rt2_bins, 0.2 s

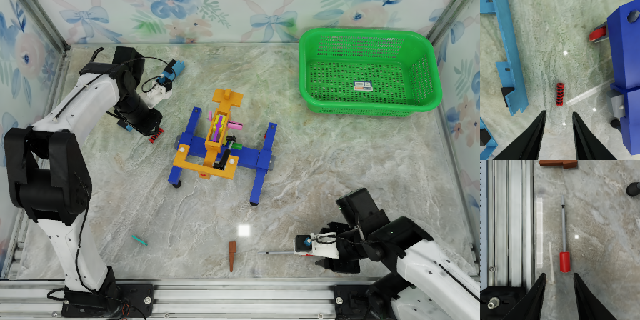R 103 -177 46, -3 43 -90, 100 0 -3, 41. L 424 249 69, 10 -8 -99, -58 -81 0, 40. Camera -2 0 844, 39 1 -92, 0 -100 -1

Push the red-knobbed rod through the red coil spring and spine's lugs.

0 128 131 121 128 127 129 143 128 128 128 128 128 128 145
